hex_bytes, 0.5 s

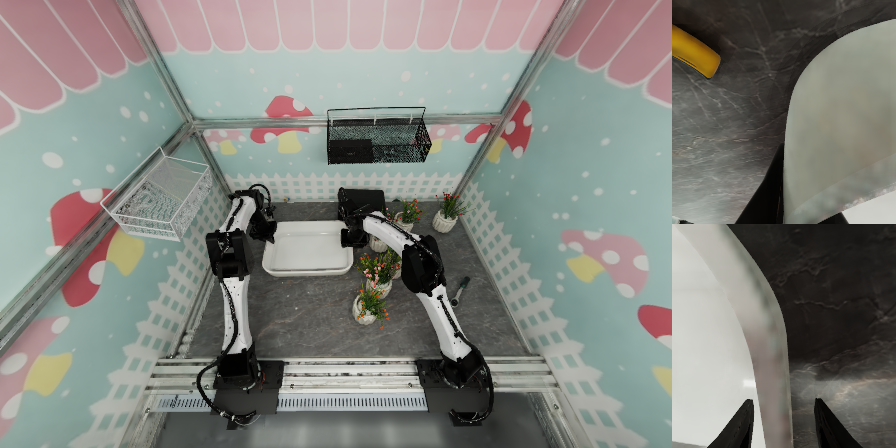R 55 762 504, -17 97 15, 99 17 1, 44. L -280 755 522, 18 98 -8, 98 -18 1, 5. Camera 796, 0 77 63, 100 0 0

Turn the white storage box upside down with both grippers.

7F77FF7F47F67F07FDFFF8077F88028067FB815FFF
